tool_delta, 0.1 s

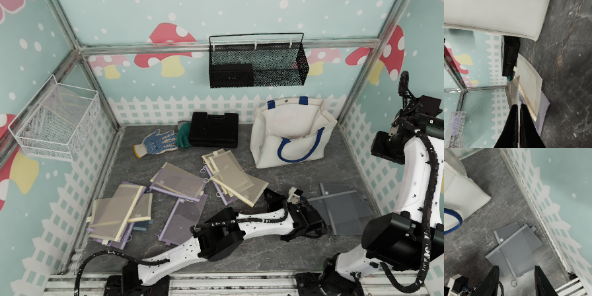R 487 582 460, 22 88 43, 89 0 -45, 37. L 161 806 456, -31 21 93, 17 97 -17, 1. Camera 886, -1 77 64, 100 1 0

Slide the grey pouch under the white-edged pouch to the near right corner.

R500500500500500500499 L490534507489497504513
